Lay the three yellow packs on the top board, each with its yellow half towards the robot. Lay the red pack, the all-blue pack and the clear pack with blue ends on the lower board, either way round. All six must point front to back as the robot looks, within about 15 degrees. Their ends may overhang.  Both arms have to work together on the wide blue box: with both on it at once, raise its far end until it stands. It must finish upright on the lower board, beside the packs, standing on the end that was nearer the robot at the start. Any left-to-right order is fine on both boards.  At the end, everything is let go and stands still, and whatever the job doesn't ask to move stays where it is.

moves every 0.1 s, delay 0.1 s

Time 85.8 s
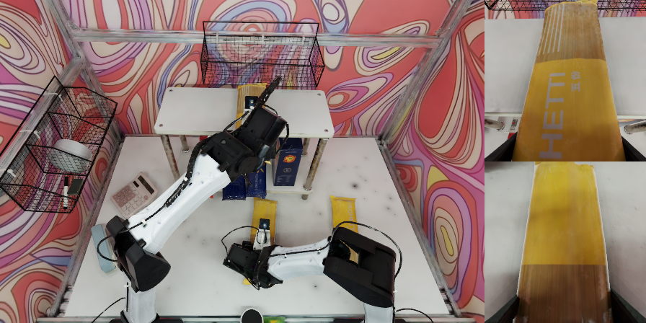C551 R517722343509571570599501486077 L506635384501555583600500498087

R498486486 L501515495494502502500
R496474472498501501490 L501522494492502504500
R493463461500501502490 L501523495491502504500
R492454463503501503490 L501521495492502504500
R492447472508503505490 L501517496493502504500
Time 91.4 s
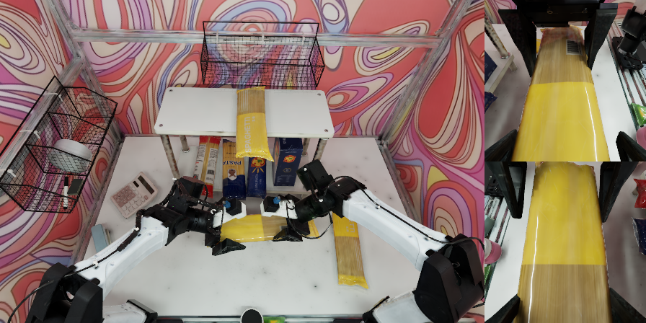C551 R522682339431572494492501600076 L502682336586552505506500400093

L499513508500497502500
L499507507500497502464
L498503506499497502464
R498499502 L499498503499498502477
R498499502 L499495503499498502481
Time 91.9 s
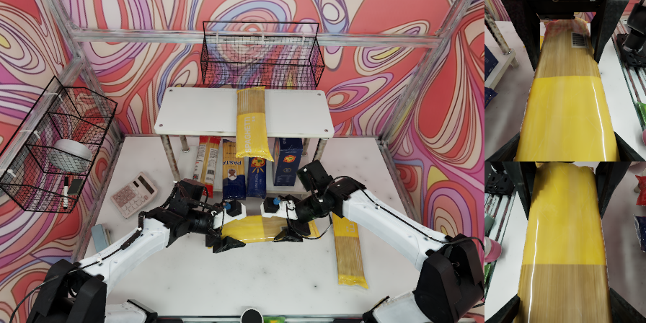C551 R522683339432573494492501600076 L502684338585552507508501400077

R498499502 L499493503499499501481
R498499502 L499491503499499501481
R499499502 L500492503
R499499502 L500492503
R499499502 L500492503
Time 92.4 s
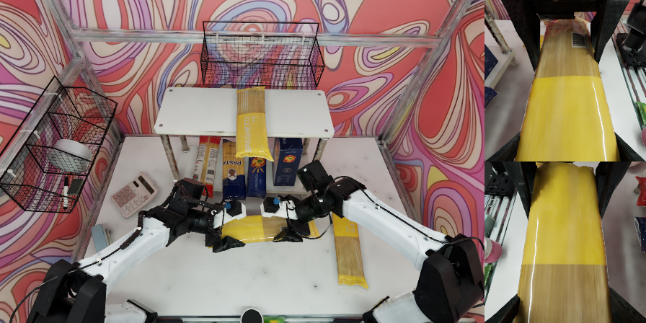C551 R522683339432573493492501600076 L502683337585553507508501400076

R499499502 L500493503
R499499502 L500493503
R499499502 L500493503
L500493503
R500500502 L501494502
R501501502 L501495502
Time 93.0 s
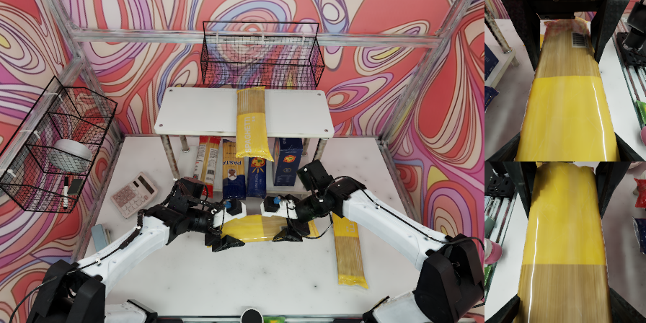C551 R522682339431572493492501600076 L502683338584554507508501400076

R501501502 L501496502
R501501502 L501496502
R501501502 L501496502
R501501502 L501496502
R501501502 L501496502
L501496502
L501496502
R501501501500500499518 L501496502
R501501501500500499518 L501496501
R501501500500500499515 L501496501
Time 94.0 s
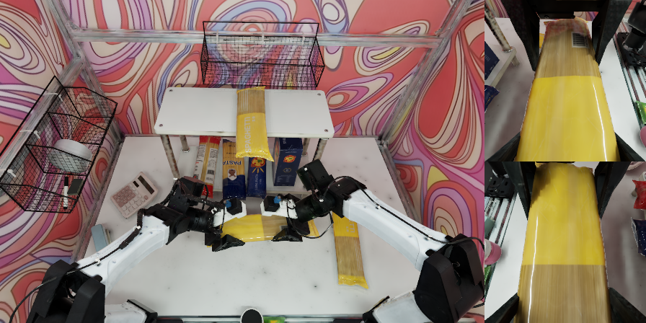C551 R521681340430571495492499600086 L502683338584555507510498400076

R505508494496500496500 L502495501504502498490
R513505492495500496500 L503494500505504498490
R521500493495500496500 L503494500505504498490
R536490493495500496500 L503494500505503498490
R549482494495500496500 L503495500504503498490
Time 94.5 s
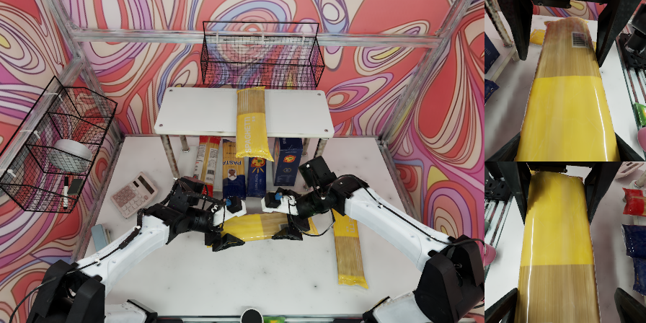C551 R524678342429570497493496600093 L501683338583555508511497401076

R555481492495501495500 L494492499504503497490
R554487485493502495500 L486488497505503496490
R557502479491512494500 L470481492504503494490
R561511479490522495500 L456474487504502494490
R563521480490533495500 L459457478502503491490
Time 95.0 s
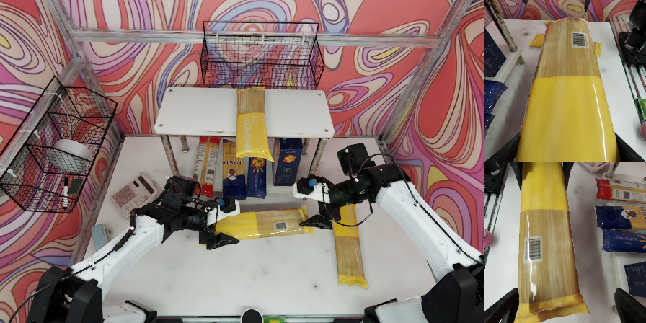C551 R543669346430570510505491599093 L496680339584553510510503401076

R562528485489539494500 L469443469499505489490
R559535490488543494500 L484427466496505485490
R557537496488546495500 L493418464493505483490
R555541499489549496500 L497416471492502483490
R553542501490551497500 L499416477492499484490
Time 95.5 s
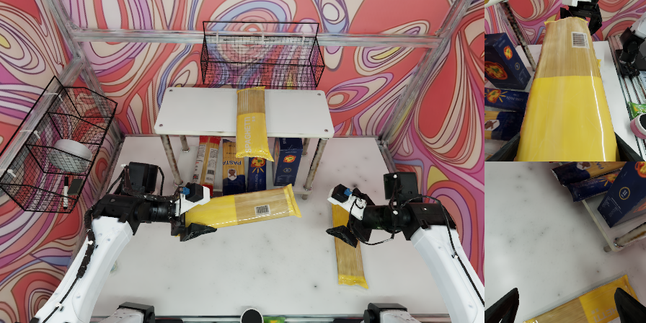C551 R567674342446572543556492582093 L484649335590541517512514402076

R549544503491552498500 L496422490493491487490
R548545505492553499500 L494426499493484490490
R543547507493553501500 L490432507493473489490
R540548508494552501500 L486436515494463489490
R532548508494548502500 L482451522493455489490
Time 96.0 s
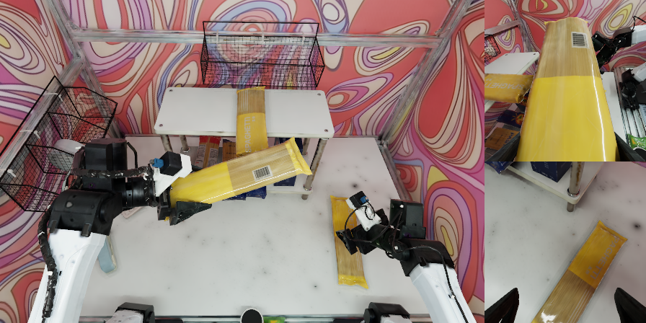C551 R579687343474574562590496543093 L483620332591528531527517405076

R527546507495545502500 L481460528494451488490
R523543505495539502500 L479474535494450487490
R521539503495534501500 L476482541495448488490
R518532501495527500500 L473489547497447489490
R513527498495520499500 L470492549499446491490
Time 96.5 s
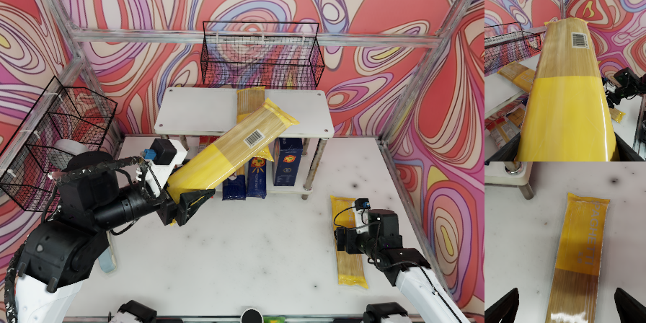C551 R584701345496577563600503502093 L483610331575526561562505422076

R511520497496514498500 L470495551500445492490
R510516495496509497500 L470496550502445493490
R511514494496507496500 L474501551502446494490
R510514493496505496500 L477503549503447495490
R509515492495504495500 L479501546505451495490
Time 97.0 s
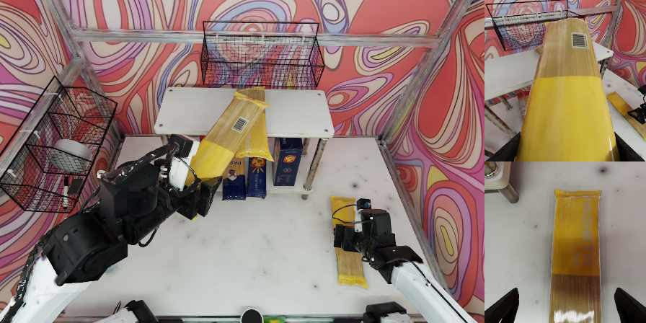C551 R585703347501578563599506491093 L482616340544535583588503452076

R509515491495504495500 L480497542507454495490
R508513492495503496500 L481489535509461494490
R505508494497502497500 L482482528511467492490
R503505496 L480474520512474491490
R502503497 L478471514513478491490
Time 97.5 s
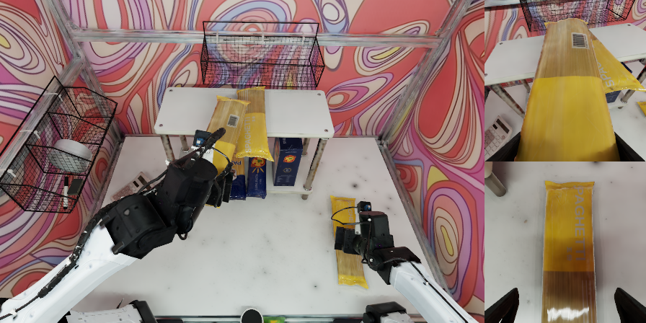C551 R587706345506579560599502488093 L484625350517542589597506478076

R500501498 L478471512513480492490
L479473512513481494490
R499501498 L480475511512482495490
L480475511512482495490
L481477511511483495490
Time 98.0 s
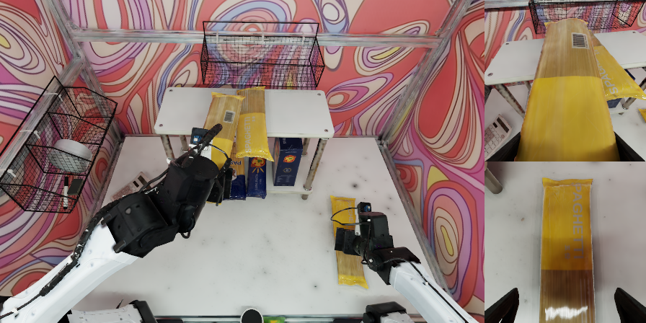C551 R587707345507580560599501487093 L483623351515539591598503483076

L482480509510484497490
L484485508508487499490
L485491505506489501490
L487496503503491502490
L489499502502493503490
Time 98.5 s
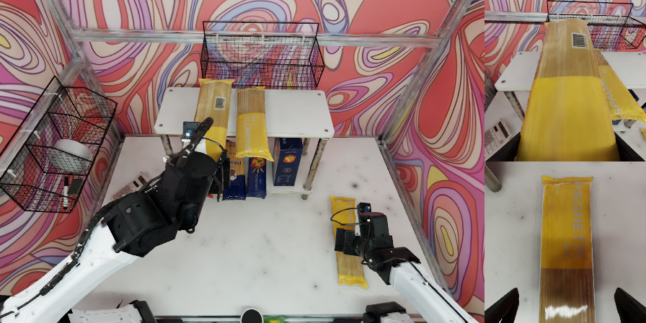C551 R587707344507580559599501487093 L481618353508531595600498492076

L492501501500495503490
L495502500500498503490
L498503500
L499503499
L500503499
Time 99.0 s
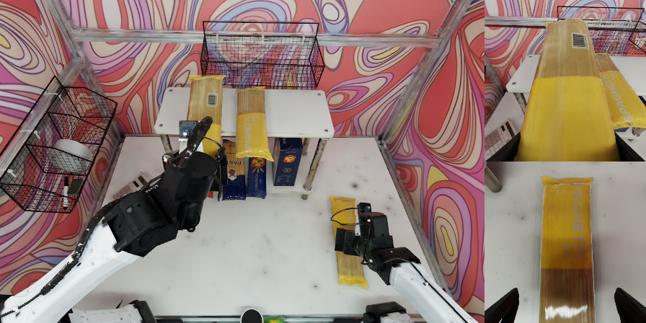C551 R587707344507580559599501487093 L479617354502529596600499498076

L500503499
R500512496 L505504505498504500490
R499524492 L510505512497507499490
R499531493 L511513527493507500490
R499528501 L510518540490506501490
R499518510505501501500 L509522550487504500490
R499514513506501501500 L509524554485504499490
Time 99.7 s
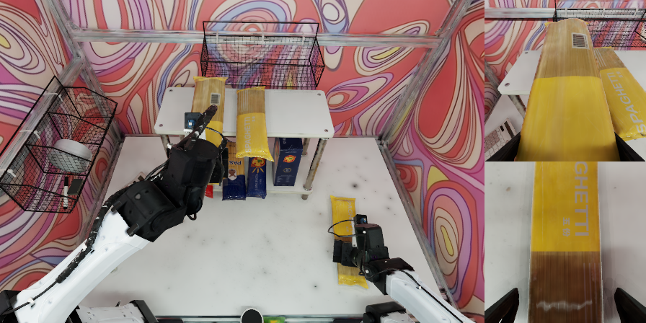C551 R587720339507583555599500488093 L479622365501537593600502498076

R499508514507500501500 L508524549486504498490
R499505513507500501500 L507525544487503497490
R500507507504500500500 L505524528490504497490
R500509504 L505522516493504497490
R500511501 L503518506496503497490
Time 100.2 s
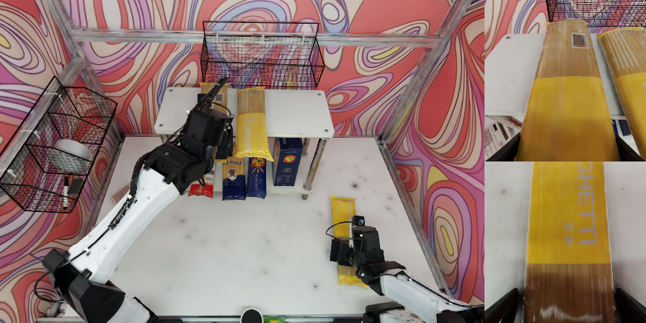C551 R587722343507579561599501487093 L480633382499551586600502499076

R500513498 L501517502497502498490
R500513494496500501465 L501515501498502498490
R499513491495499501465 L500515500497502499490
R499511489494499501480 L499514498496502499518
R499509489494499501481 L499514497495502499518
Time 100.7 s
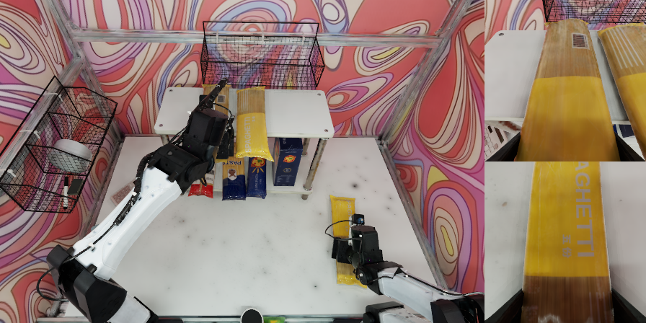C551 R587722345508576565599501487078 L481634384501550586600501499078

R500507488493499501482 L499515496495502499515
R500504488493499501482 L497523494491502502500
R500493494495499501490 L497521485490503503500
R500482502497499501490 L499513477490503503500
R499463505501500501490 L498498460491503503500
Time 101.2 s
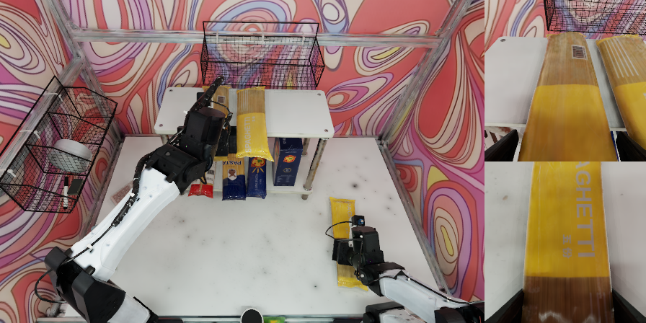C551 R587721343507579561599501488078 L480633384502548588600498499093

R499446507505500501490 L496485447493502502500
R488432507508494501490 L499482430493512502500
R476421510510489502490 L496484421493521503500
R458424507507477502490 L498501419492532504500
R446432502504469502490 L506521421491541506500
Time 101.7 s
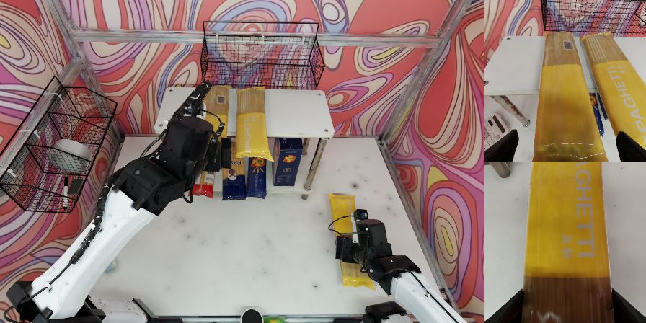C551 R581704340500580560600502498078 L478620361517546587598494483093

R439442499505461502490 L520543431491549508500
R435446498507456503490 L530553441493554508500
R436450500510454503490 L532557453496554507500
R436451502513453505490 L534553460500553504500
R438454505514452506490 L533546469502552501500
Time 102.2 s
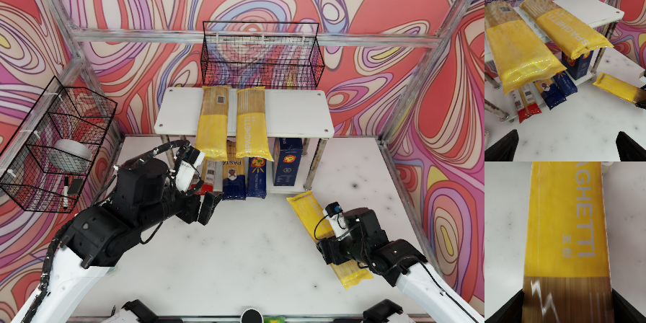C551 R562694334474583549590504543078 L481635341552553567580497440093

R439456507515451507490 L531541474504552499500
R440458509514451508490 L529536486505550498500
R440460510513451509490 L528536492505550498500
R439462511512451510490 L530539502504544499500
R439464512511451511490 L530545508504538500500
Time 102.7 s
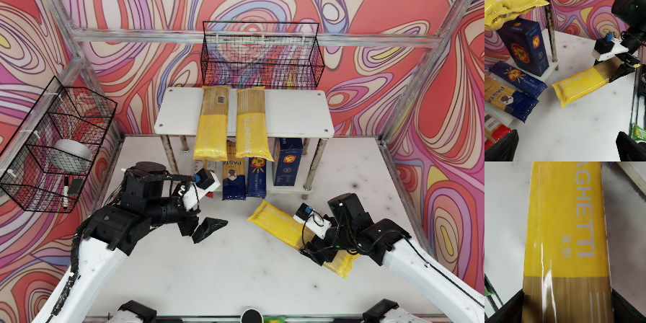C551 R544690333451584524551505586078 L489652339579553531535503406093

R443467511510454511490 L530544500501528499500
R447470510508457510490 L529537491499520497500
R453473509507464510490 L525527483497515496500
R459475507506468510490 L520521483494511497500
R467477505505476510490 L513515487493507498500
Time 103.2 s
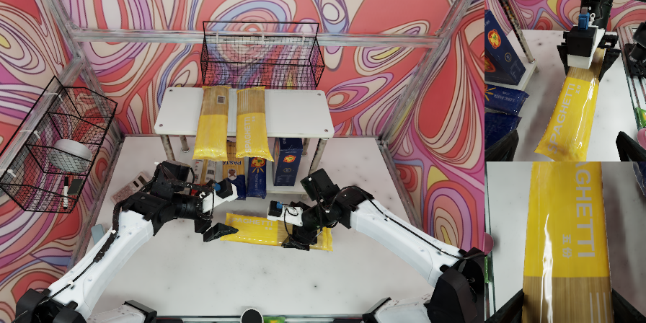C551 R530688338446584503512505599078 L497665341583553516515506401093

R473478504504481510490 L509512488493506498500
R478477502503487511490 L506511488492505499500
R482477500502490511490 L505511488491505499500
R483476499502493512490 L505511487491505499500
R484476499502494512490 L505511487491505499500
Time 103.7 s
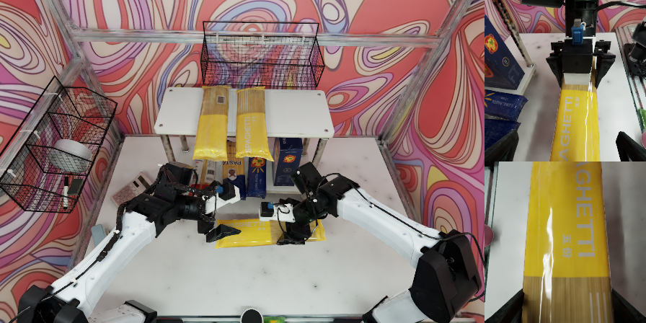C551 R527689339448585496498503600078 L498666341584552516513508401093

R483476500502494512490 L503511488491504500500
R483476500502494512490 L502508491493503500500
R484478500501495511490 L500505493495502501500
R487483499500496509490 L500503495
R492490497499497507490 L499502497
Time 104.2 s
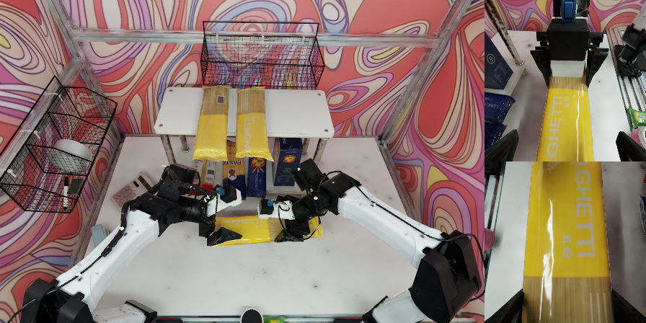C551 R524684340442582496494500600078 L499668338585552508510500400093

R495495497499498504490
R497498499
L500499502
L500499502
L500498502
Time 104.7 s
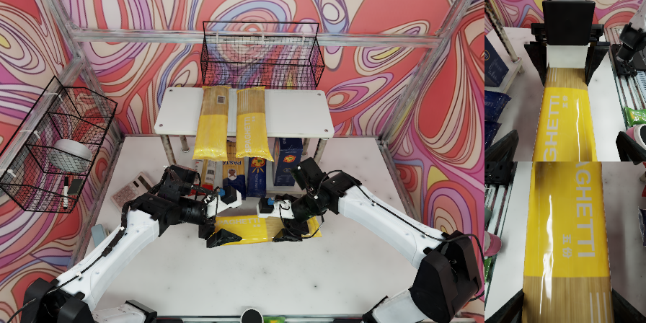C551 R523683339440579494492501600078 L499669337585553507509499400093

L500498502
L500498502
L500498502
L500498502
L500498502
L500498502
L500498502
L500498502
L500498502
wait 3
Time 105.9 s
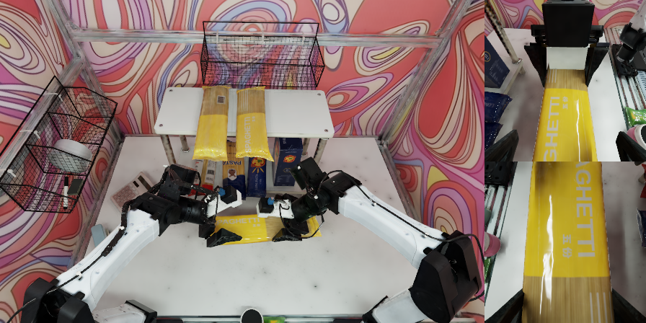C551 R522683339439579494492501600077 L499669337585553507509500400093

hold
L506509502
L513517503500499501500
L517529503
L516541502
L509544504499497501500
L504541505500497501500
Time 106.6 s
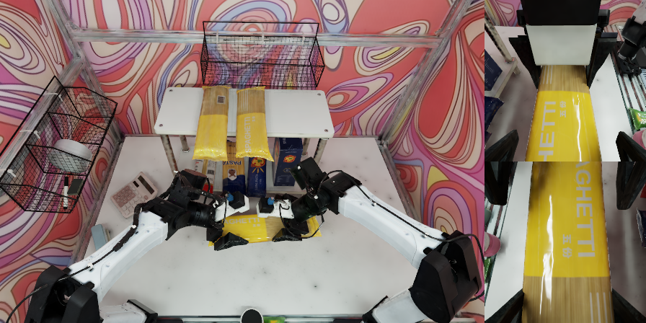C551 R522683339439579494492501600077 L504676337585553506507499400093

L502530505502497500500
L502523504502498499500
L501517502
R499497499 L500515500
R498497498 L500509499499498501465
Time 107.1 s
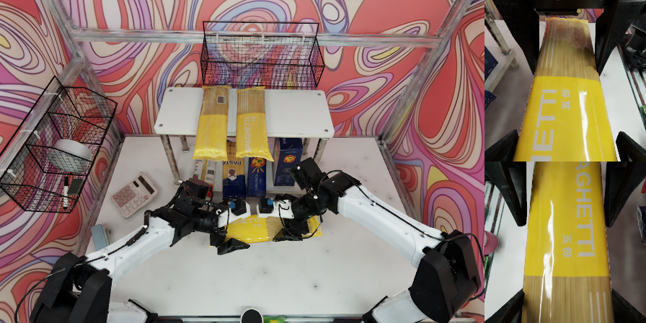C551 R523684340441581495493500600077 L505685339585552508509501400093

R498497498 L499505498499498501465
R497496498 L500501497499499501480
R497497497 L499498498499499501482
R497497497 L499496498499499501482
R497497497 L499494498499499501482
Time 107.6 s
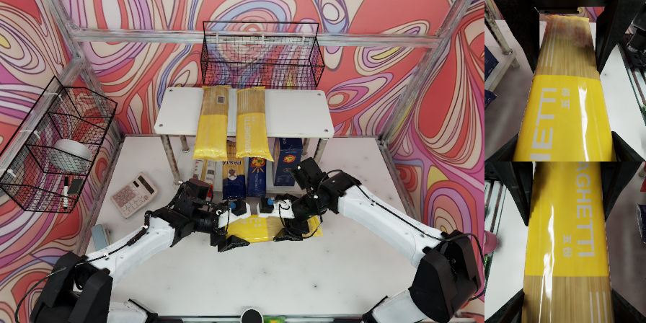C551 R523684340441581495493501600077 L505685339585552508509501400077

R497497498 L499494498
R497497498 L500495498
R498497499 L500495499
R498498499 L500495499
R498498499 L500495499
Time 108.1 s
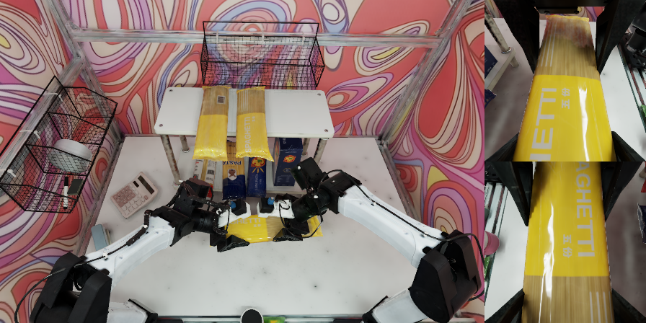C551 R523683340441580495493502600077 L505685339584553507509500400077

R498498499 L500495499
R498498499 L500496500
R499498500 L501497500
L501497500
L502497501
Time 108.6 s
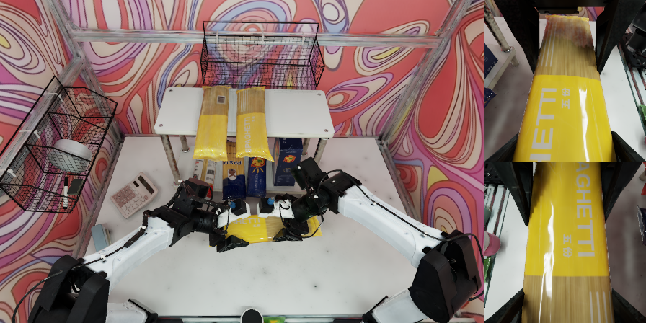C551 R523683339440580494492502600077 L504684338584554508509500400077

L502498501
L502498501
L502498501
R500499500500501500517 L502498501
R500499500500501500517 L502498501
R500499500500501500514 L502498501
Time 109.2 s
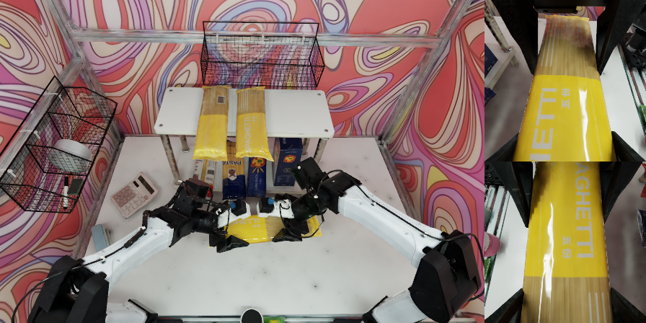C551 R521681339436577494491500600086 L504685338583555508510499401077

R511513501498504492500 L502494502502501497490
R524520503496505488500 L503492501503503496490
R532517504496505487500 L503492501503503496490
R545506504496505487500 L503492501503503496490
R554495506498504489500 L503492501503503496490
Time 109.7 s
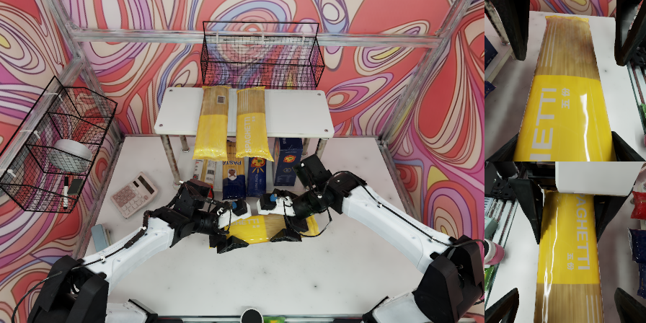C551 R522677339433574494490499599093 L504686338582557509513498401077

R556488502499503491500 L496488499504503495490
R554488494498501492500 L488485498505504494490
R558495486495503494500 L469480493505503494490
R563502482494506496500 L454475486505503494490
R569507480493511498500 L453461474502504493490
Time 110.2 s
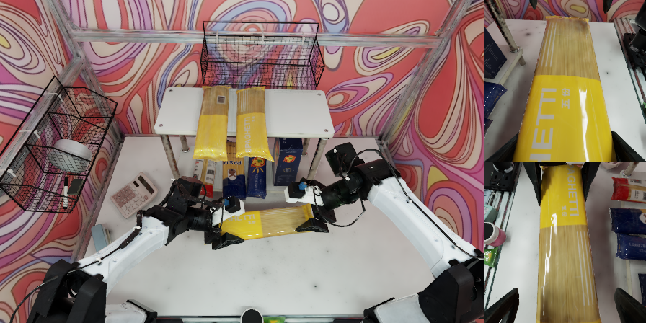C551 R539669343433574500496496600093 L499682341584552512512503401077

R569512476493513500500 L461452463498506491490
R563515477492513500500 L476435461495507489490
R558517479493512500500 L486420461494507486490
R547517481493510499500 L493413464493505484490
R539518481492508499500 L496413465490503483490
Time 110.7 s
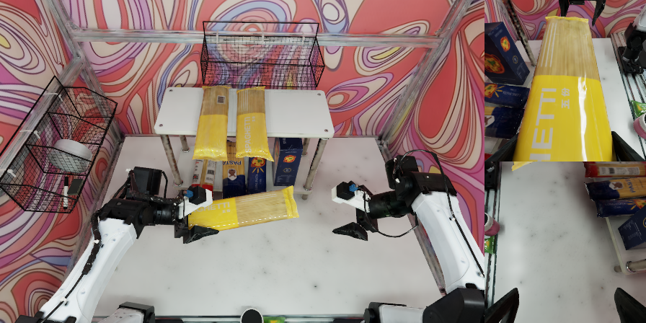C551 R564667341430570517519494598093 L484659337589543517514511402077

R527516482492505499500 L496419473490499486490
R520516483491503499500 L494424481490495488490
R512515484491501498500 L486428491492485491490
R507514484490500498500 L480432498492477492490
R504515484489500498500 L471443503492466492490
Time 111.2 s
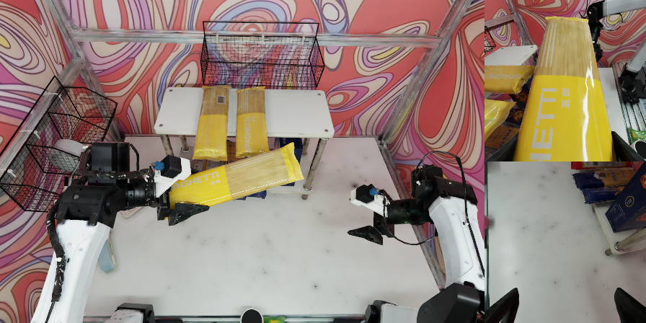C551 R573668341431568525526491596093 L481625335592529527523516404077

R503514484489500499500 L464453510493456493490
R504515485489501499500 L457470519493449493490
R504514485489501498500 L452480527494445492490
R503513487490501498500 L450490535495444492490
R503509490492500497500 L448498540495444492490
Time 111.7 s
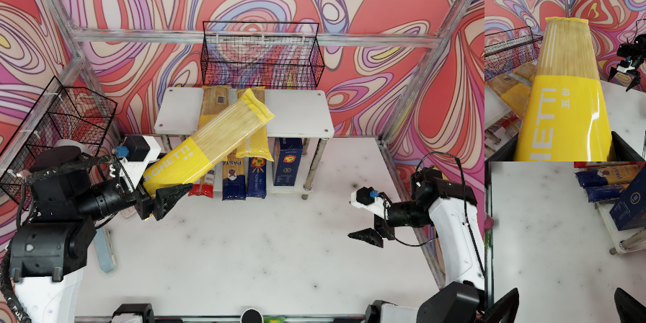C551 R573670339430568522526495596093 L470608334573522565564510424077

R504508493494500497500 L450506542495447493490
R503506497496500498500 L449507543497448494490
R502504499 L452507542499450496490
R501502500 L455504538501452497490
L459498535504457498490
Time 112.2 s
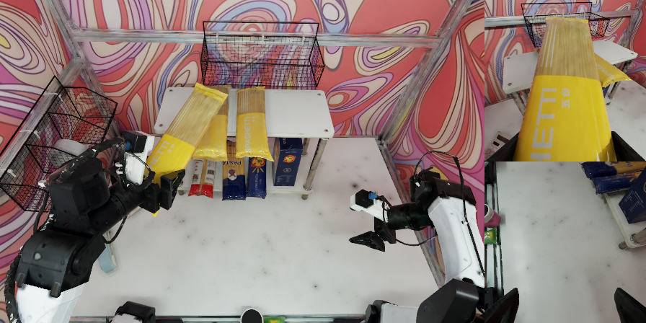C551 R574672336432571518526501597093 L462617343539533586591500459077

L462495534506460498490
L467490529508467498490
L473486524509473498490
L477481517511479498490
L479478513511482498490
